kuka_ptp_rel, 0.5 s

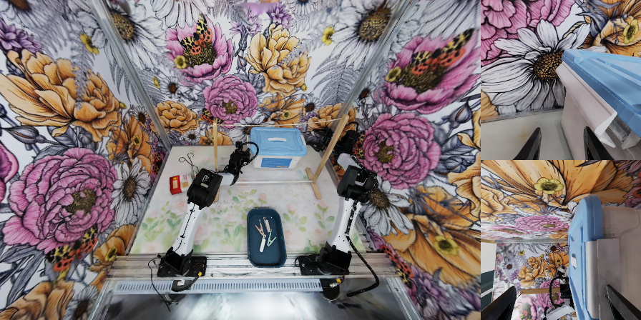R joints -23 145 119 26 -80 91, 602 -373 220, 53 84 0, -1 0 -100, 89. L joints -27 142 90 51 -6 -10, 604 18 124, 94 -35 -1, -35 -92 17, 44. Camera -67 58 795, 65 -1 -76, -1 -100 0

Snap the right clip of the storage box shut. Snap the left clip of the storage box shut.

R: PTP_REL {A1 0.71, A2 -0.78, A3 -1.23, A4 -0.20, A5 0.77, A6 -0.62}
R: GRIP(88.2)
L: PTP_REL {A1 0.11, A2 -2.33, A3 0.93, A4 -3.34, A5 0.83, A6 -0.20}
L: GRIP(43.9)
